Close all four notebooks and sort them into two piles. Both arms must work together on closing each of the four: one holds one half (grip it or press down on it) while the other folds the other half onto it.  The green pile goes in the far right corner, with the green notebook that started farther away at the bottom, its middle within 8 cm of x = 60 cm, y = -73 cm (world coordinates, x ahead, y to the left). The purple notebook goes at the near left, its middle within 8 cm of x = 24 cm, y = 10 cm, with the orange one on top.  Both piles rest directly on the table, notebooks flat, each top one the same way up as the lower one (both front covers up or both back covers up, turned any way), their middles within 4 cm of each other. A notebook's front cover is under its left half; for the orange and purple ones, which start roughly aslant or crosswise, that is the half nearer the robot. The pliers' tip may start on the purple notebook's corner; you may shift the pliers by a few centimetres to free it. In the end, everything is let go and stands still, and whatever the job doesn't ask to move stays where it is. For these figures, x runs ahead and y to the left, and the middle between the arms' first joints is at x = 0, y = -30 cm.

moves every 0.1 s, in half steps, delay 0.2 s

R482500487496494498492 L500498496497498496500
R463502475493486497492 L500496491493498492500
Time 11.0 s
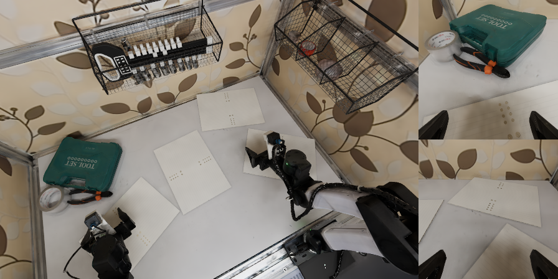C564 R547669331455533583588501548094 L415676263443547567579509561094

R426500451490476493481 L499492484489494486500
R398492435488470492485 L499480484488494483500
R375486424489466490478 L496478480487492480500
R368486423489470490485 L494486471484490477500
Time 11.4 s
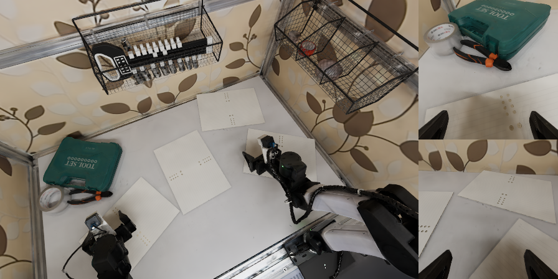C564 R538671323446540574581502558073 L415676261444553564579509561094

R370492419488472488478 L498496463479490474500
R373496419486476487486 L499500460477490473500
R374502421485476484478 L501500461479492474495
R374508421485476481485 L502498459480492473495
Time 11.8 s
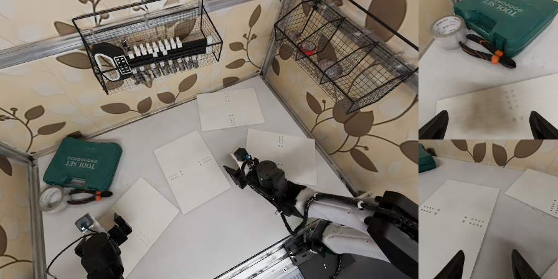C564 R517669310434545560568501573049 L415674258446562558577507564094

R375512419485476480478 L501498456482492473500
R374512417487476480486 L502496459482492473500
R375522415487474480488 L503496461484492474500
R375532415490474480495 L505496462484492474500
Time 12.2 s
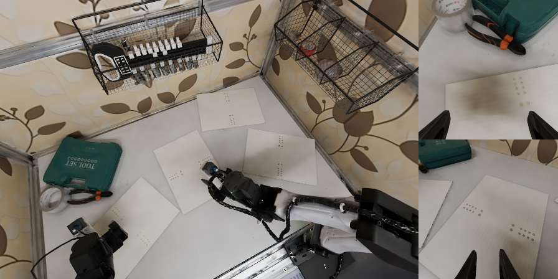C564 R495670295429554545553501585021 L414674252452573549574505567090

R388542424491472478500 L505498462484490474500
R399548429491470478500 L503498461486490473500
R423546443492470480500 L504502464486490473500
R438542450493470481500 L503506466486492473500
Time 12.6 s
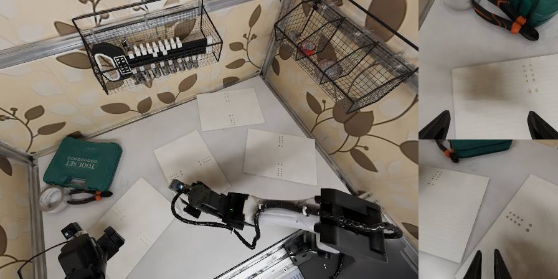C564 R474675282429563531539500592013 L414675247459583539572502569090

R457534459496472485500 L505512471484492472500
R466526466497474488500 L505518471484492472500
R478524476497482492500 L506522474484492472500
R485524481500488496500 L507522477486492473500
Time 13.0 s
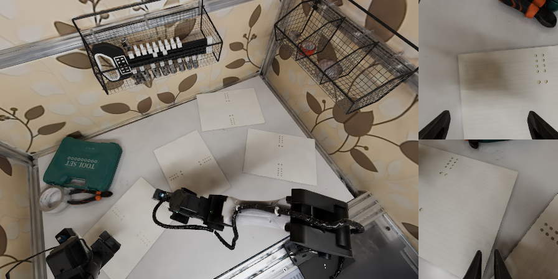C564 R465682276431570520528500596013 L414677242468590531568499573090

R489524486499492497500 L504520482486492473500
R490520489500492500500 L505518485486492473500
R487522489501494503500 L503514488488492474500
R486524491501494503500 L505512489489492477500
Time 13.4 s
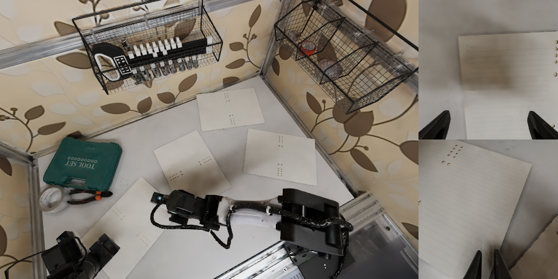C564 R464686275433573516524500597013 L414681238479595522565497576090

R488532492501496503500 L504506491492492480500
R491538491 L505504494493494483500
R493528492 L504498495495494487500
R498526490 L502496496497496492500
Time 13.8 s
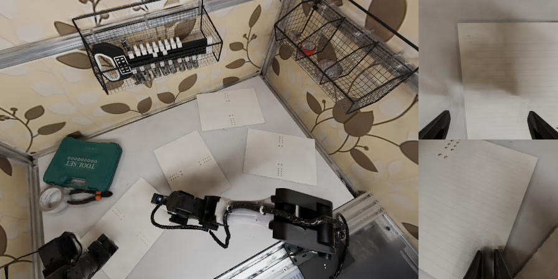C564 R463689275432572516524501597013 L414684236488598515562495578090

R505526489 L502494496498496495500
R508528488500496496500 L501494498
R508528488500496496500 L499494497
R508528488499496493500 L499494497
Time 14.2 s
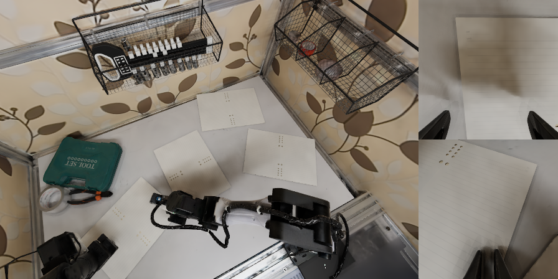C564 R462689275431570516524501597013 L414685236490598514562495578090

R508528488499496493500 L498494499
R510526489498496490500
R511526490498496490500
R513526491498496490500
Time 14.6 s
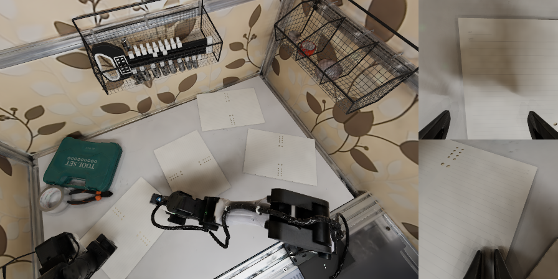C564 R461689275429568517523500597013 L414684236491599514561494579090

R513526491498498490500
R513526491496498489500
R515526492496498489500
R515526492496498489500
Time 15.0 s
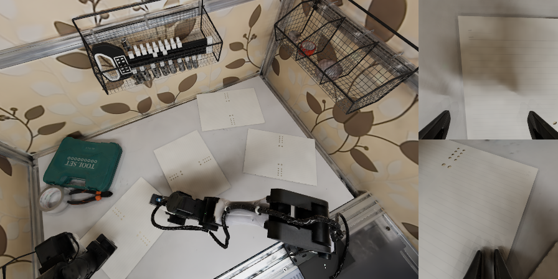C564 R461689275429568516522500597013 L414684236492599514561494579090

R515526492496498489500 L499506502
R515526492496498489500 L498512504500502500500
R515526492496498489500 L497516505
R515526492496498489500 L497520507
R515526492496498489500 L498518508504504502500
R515526492496498489500 L499518506
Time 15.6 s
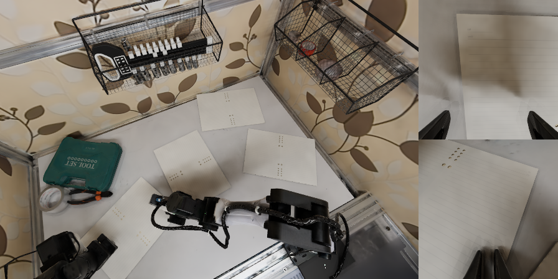C564 R461689275429568516522500597013 L414685236492599513560495579090

R515526492496498489500 L502520501
R515526492496498489500 L504524497
R515526492496498489500 L505526494
R515526492496498489500 L504524495
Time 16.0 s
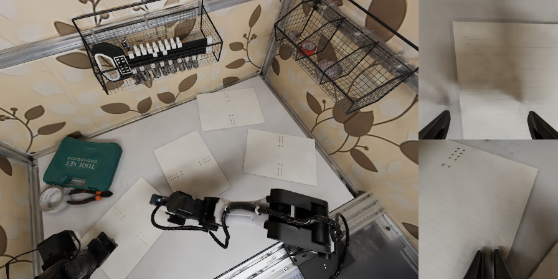C564 R461689275429568516522500597013 L413687238491599515561494579090

R515526492496498489500 L504524495
R515526492496498489500 L504524495
R515526492496498489500 L504524495
R515526492496498489500 L504524495
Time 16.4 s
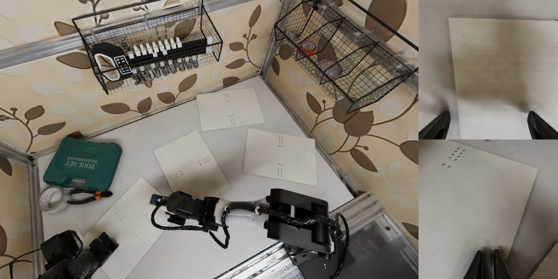C564 R461689275429568516522500597013 L413689238492599514561493579090

R515526492496498489500 L500500500500500500500
R515526492496498489500
R515526492496498489500 L500498500
R515526492496498489500
R515526492496498489500 L507504503501504498500
R515526492496498489500 L514508507501506498500
R515526492496498489500 L522506515504506495500
R515526492496498489500 L526506524508504493500
R515526492496498489500 L533504529511504492500
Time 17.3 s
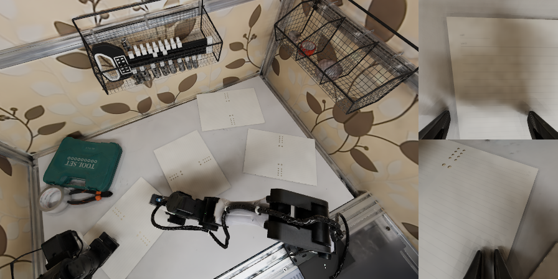C564 R461689275429568516522500597013 L414689238492599515561493579089

R515526492496498489500 L534502534512504488500
R515526492496498489500 L534502534512502488500
R515526492496498489500 L538502536513504486500
R515526492496498489500 L538498536513504486500
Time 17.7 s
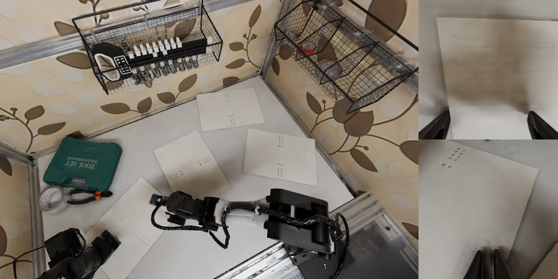C564 R461689275429568516522500597013 L415689239492598516560492579089

R515526492496498489500 L537496533513506486500
R515526492496498489500 L533486529515506487500
R517526493496498489500 L531474528516506485500
R517526493496498489500 L531456528520508481500
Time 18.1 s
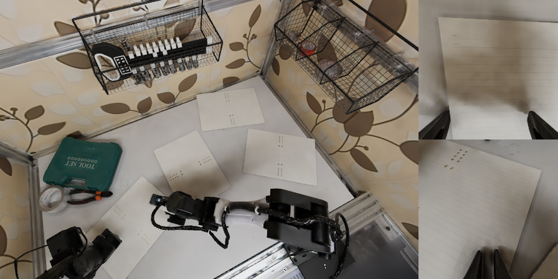C564 R461689275428568516522500597013 L415689240492598516559492580089

R517526493496498489500 L531440528526508479500
R518526491496498489500 L534420532529508476500
R518526491496498489500 L537410533531510477500
R517526493496498489500 L543406539531510477500
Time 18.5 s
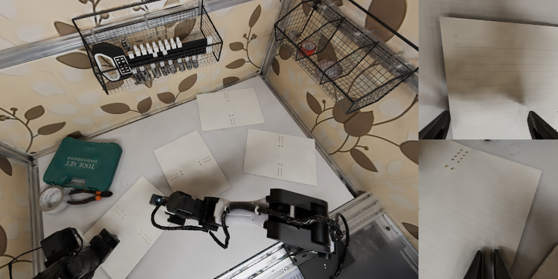C564 R461689275428568516522500598013 L416685241495598519557487581089

R518526491497498488500 L548406539529512476500
R517526493497498488500 L553412541527512475483
R517526493496498489500 L555416542527510475483
R517526493496498489500 L557430543521510479472
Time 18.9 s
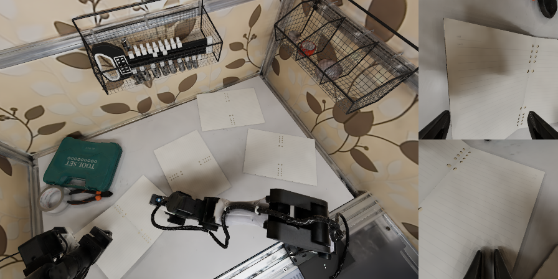C564 R461689275428568516522500598013 L417672244500596528557476579086

R517526493496500489500 L553440537511506487481
R518526491496498489500 L546456533498504499470
R517526493496500489500 L536470526492502507479
R517526493496498489500 L527484518486500511488
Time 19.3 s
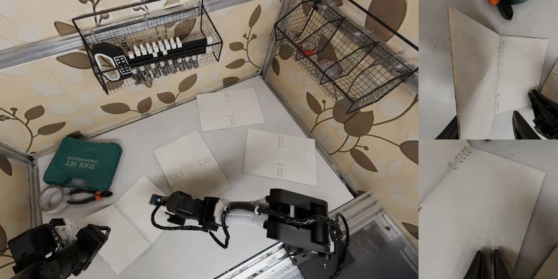C564 R461689275428568516522500598013 L424661252509593536558465574046

R517524493496498489500 L513496506484498510500
R517526493496500489500 L505502503483496512480
R518526491496498489500 L505502503482496514480
R517526493496498489500 L507500508483498516489
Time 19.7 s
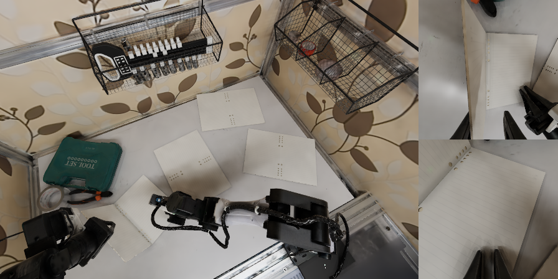C564 R461689275428568516522500598013 L427659255507594532560470575030

R517526493496498489500 L507498508483498516500
R517526493496500489500 L503498504482498518485
R517526493496498489500 L500500500480498519485
R517524493496498489500 L497500496483498516500
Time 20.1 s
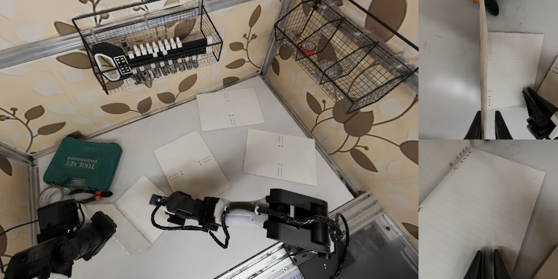C564 R461689275428568516522500598013 L429659257502597525561480577009

R518524491496498489500 L496500498490498511500
R518526491496500489500 L496500494495498506500
R517526493497500488500 L496500494496498505500
R517526493497500488500 L496502494496498505498
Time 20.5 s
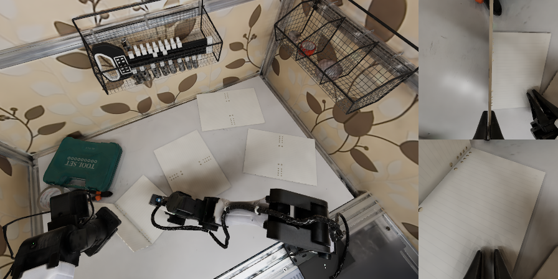C564 R460689275428568516522500598013 L430659258496598519562488577002

R517524493496500489500 L496502494496498505498
R517524493496500489500 L496500494497498505498
R517526493496500489500 L494500495497498505498
R517526493497500488500 L494500495
R519526493497500488500 L495502496
R519526493497500488500 L495500496
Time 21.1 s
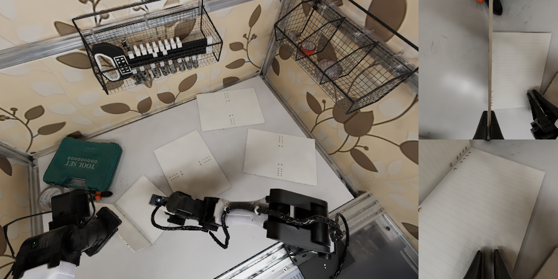C564 R460689275428568516522500598013 L430659257496598518562489578002

R519524493496500489500 L495502496
R519524493497500488500 L495502496
R519526493497500488500 L495502496
R519526493497500488500 L495502496
R516522494496500489500 L495502496
R516522494496500489500 L495502496
R516522494496500489500 L495502496
R516522494496500489500 L495502496
R516522494496500489500 L495502496
R516522494496500489500 L495502496
R516522494496500489500 L495502496
R516522494496500489500 L497502496
R516522494496500489500 L497502496
R516522494496500489500 L497502496
R516522494496500489500 L497502496
R508490497496500489500 L496502498
R500456500496500489500
R503432495498498490500 L499496493
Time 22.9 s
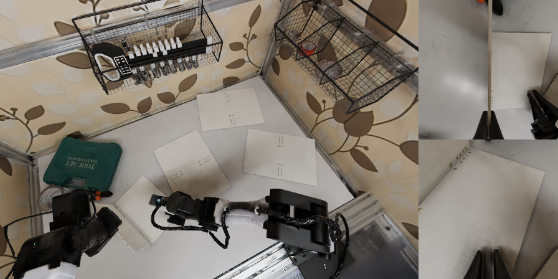C564 R460689274428568516522500598013 L430659257495598518562489578002

R509412491 L503492488
R514394480500496504500 L510484478
R510374476502494514500 L522478473
R506358465503490526500 L541474462503504493498
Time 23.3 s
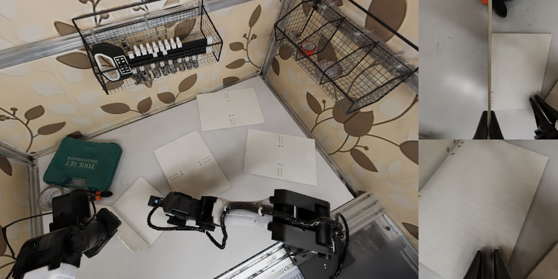C564 R464689272437576513520500598013 L429658256491598516561492579002

R507354454505488531500 L558470457507506486498
R513366442505484536500 L573472446511500481498
R513380435504482538500 L584476436514494480498
R495414455504482538500 L582484431515472478498
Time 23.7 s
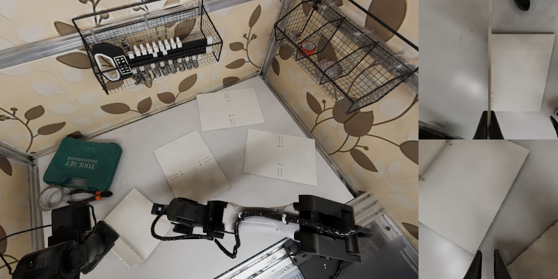C564 R470681264438578508514501599013 L429657246484598511560501580002

R466434479502484541500 L577488433515452478498
R434430499503486544500 L561490443515436478498
R415422506503486544500 L552494447512426479498
R396408508503486544500 L540494450512422479498
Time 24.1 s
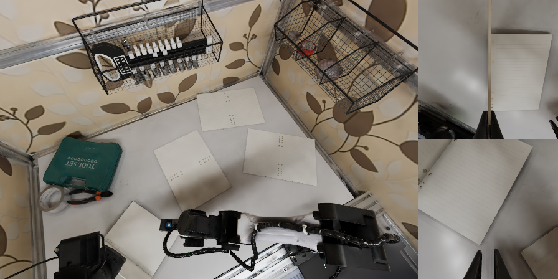C564 R476680255436577500504503600013 L436655232481597512549499587002

R378388508503488544500 L532494453512420479498
R361372506502488546500 L524496456512420479498
R360372505503490544500 L517496460512422479498
R371394504503490535500 L514498467512428479498
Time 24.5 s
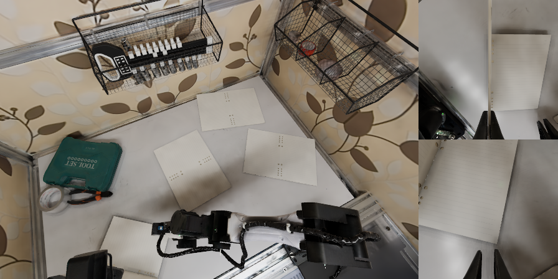C564 R467680253432573494495504600013 L437654223476597508514496599002

R383414503503492530500 L510498469511432481498
R392424499502492528500 L509500478511442481498
R396426494502492528500 L509500482510448480498
R394430489502490528500 L504500487510452480498
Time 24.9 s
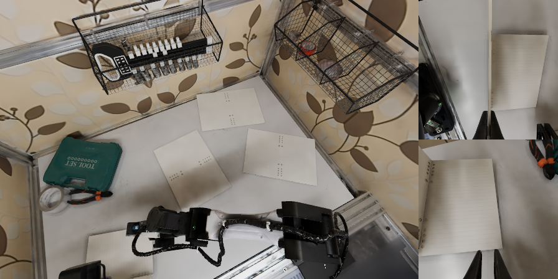C564 R450675253427567490490504599013 L434654216473596502479492597002

R392432488502490528500 L504500491511456481498
R399450489502490528500 L504500495511462481498
R409468491502492528500 L504500500512468479498
R423476494500494527500 L507504503512476479498
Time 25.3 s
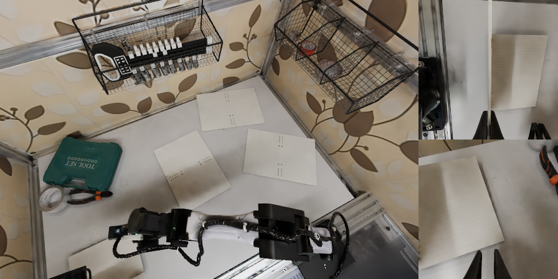C564 R436678250426566486484504599013 L429654210472596495453490588002

R428474496502494528500 L511506510512482479498
R431452500502496532500 L516508517514490480498
R430428502503498535500 L516510521514494480498
R438412504502498537500 L521508526514496480498
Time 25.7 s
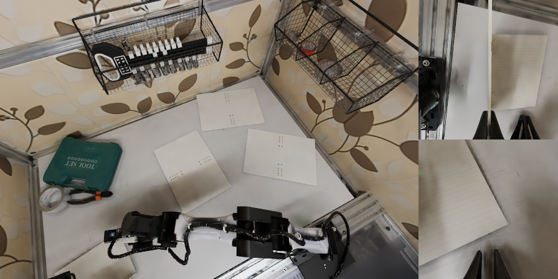C564 R432689248429568483481505598013 L426654207473596492443491581002

R446412505501500534500 L524504529516500481498
R454412507502500532500 L525502530516502481498
R455412510502500532500 L525502530516502481498
R455412510503500530500 L525502530516502481498
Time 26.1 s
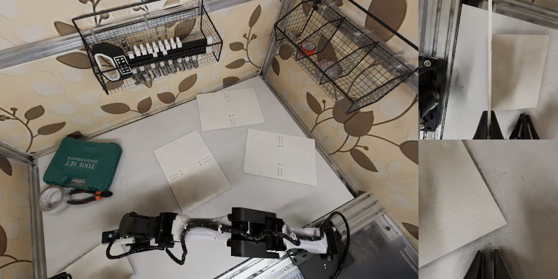C564 R429690247427566482480505598013 L425655207473596490440491579002

R455412510503500530500 L527502531516502481498
R458416509501502530500 L526502528515502483498
R467430508501502525500 L525500527515502483498
R479450507500502518500 L524500523514502485498
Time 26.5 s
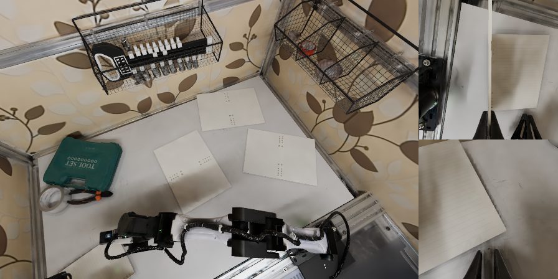C564 R426686248424562482479503598013 L425655207474596491440491579002

R488462507499502511500 L520498519511502487498
R493468505501502507500 L515498514509502491498
R496474505 L509498509505502494498
R498478504 L505500504
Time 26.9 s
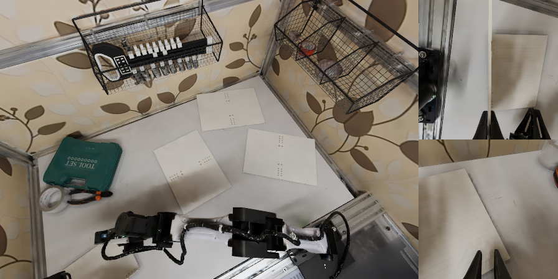C564 R424683248420558482479501598013 L427655209479598495439491579002

R498480504
R498482504
R500486504
R501496503
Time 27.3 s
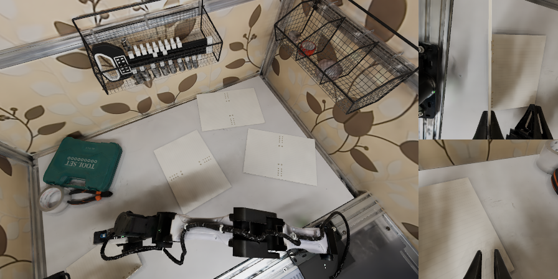C564 R423681248420557482479501598013 L428655210481598497439491579002

R503504504
R504508502
R504510502
R502510501
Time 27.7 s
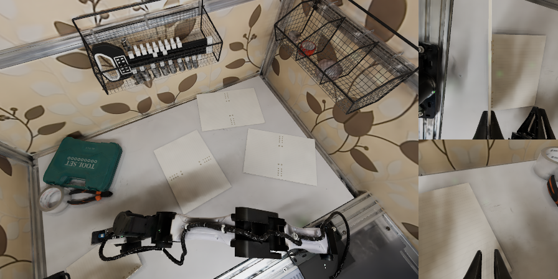C564 R423679248419555483479500598013 L428655210481598497439491579002

R502510501
R502508501
R503508499
R503508499
R503522499 L500506500
R502538501 L500512500
R502552501 L500516500
R503568499 L501522498
R504582497 L503522495
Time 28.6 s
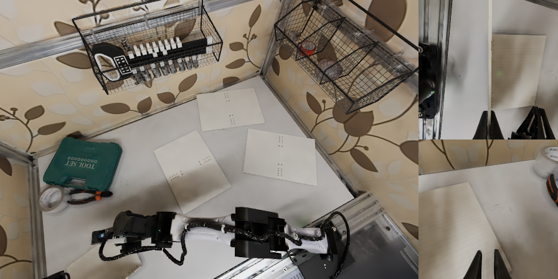C564 R423679248419556483480500598013 L428655211481598498440490579002

R506598496 L503520493
R510608498497500492500 L503514493
R510606498497500492500 L503512493
R510594498499500493500 L494512504488498492498
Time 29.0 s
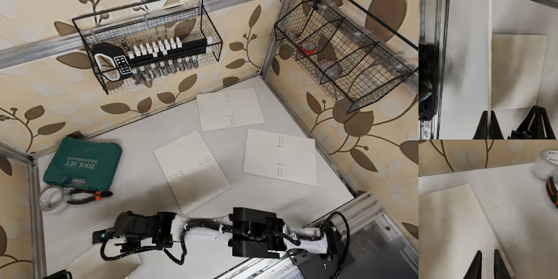C564 R422681248417553483480499598013 L427657211481598498440490579002

R508582497498498495500 L487512514478498485498
R510570498498498495500 L478510527468500478498
R511566496499498493500 L471504537462500473498
R512564494499498493500 L474500532467500475514
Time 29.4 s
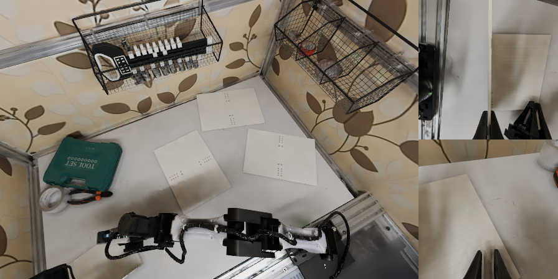C564 R422686248417554483480499598013 L426658213485598492440497580002

R513564495499498493500 L480498524473498478514
R513564495497498492500 L484500515479498483530
R513566495497498492500 L489502510481498484519
R514560494498498490500 L489510510484498488526
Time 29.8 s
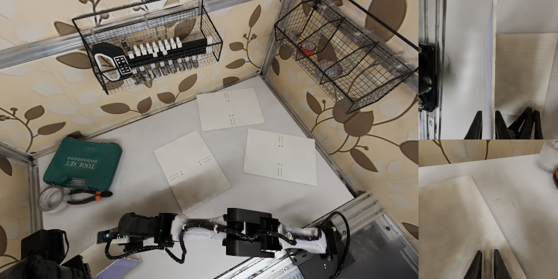C564 R422687248417553483480499598013 L420659221495597477441516579019

R510540494499498493500 L489516510484498488517
R525512512498500490500 L489526510487498489525
R539484530499500488500 L489534508490498493517
R563470559500504487500 L488544512494498495523
